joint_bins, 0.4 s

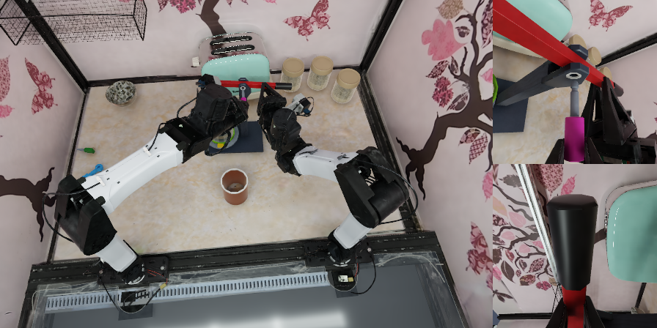R joints 32 94 45 52 23 95, 440 -123 264, 99 13 6, 5 12 -99, 16. L joints -45 97 84 -17 -8 -59, 370 -52 276, 71 -52 -48, -3 -71 71, 15. Camera -133 -28 915, 45 -3 -89, -8 -100 -1

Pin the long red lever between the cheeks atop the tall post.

128 128 128 128 128 128 0 127 127 127 128 127 127 0
